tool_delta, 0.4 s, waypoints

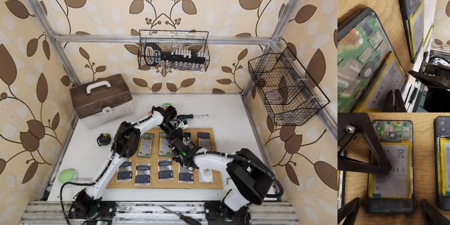R 95 862 388, 5 85 53, 100 -1 -7, 88. L 85 862 446, 67 55 -50, 45 -83 -32, 2. Camera 894, 1 79 61, 100 -1 0

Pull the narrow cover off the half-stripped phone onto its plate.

R500500500500500500442 L492473511509497495501
